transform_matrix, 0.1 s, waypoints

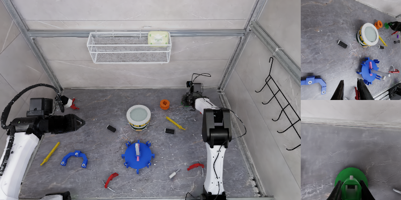R 600 -304 46, 68 4 -73, 7 -100 1, 27. L 297 250 246, 52 -43 -74, -9 -89 45, 20. Camera -120 -51 885, 65 -1 -76, -2 -100 0
right matrix: 0.728 0.067 0.682 0.600 0.053 -0.998 0.041 -0.304 0.683 0.007 -0.730 0.046; gripper: 0.027
left matrix: 0.848 -0.087 0.523 0.297 0.172 -0.888 -0.427 0.250 0.501 0.452 -0.738 0.246; gripper: 0.020

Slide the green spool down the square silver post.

right matrix: 0.685 0.224 0.693 0.566 0.160 -0.975 0.157 -0.272 0.711 0.004 -0.703 0.091; gripper: 0.017
left matrix: 0.850 -0.087 0.520 0.297 0.168 -0.890 -0.424 0.250 0.499 0.447 -0.742 0.246; gripper: 0.019
